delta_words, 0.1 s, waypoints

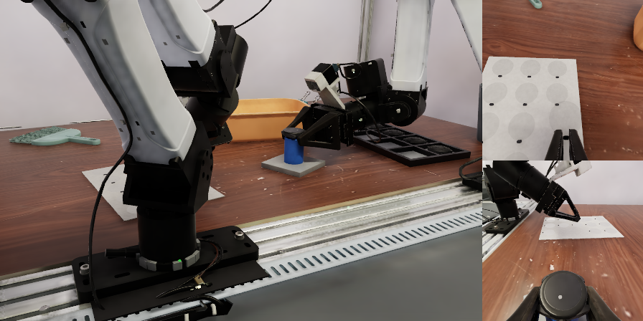R 98 209 765, -86 16 -49, -49 1 87, 40. L -100 212 687, -37 60 70, 85 -9 52, 6. Camera 266, 0 32 95, 100 0 0

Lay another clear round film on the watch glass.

R right 0 tipnear 1 close 5 L right 70 up 50 away 10 tipnear 1 cw 27 tipleft 2 close 5
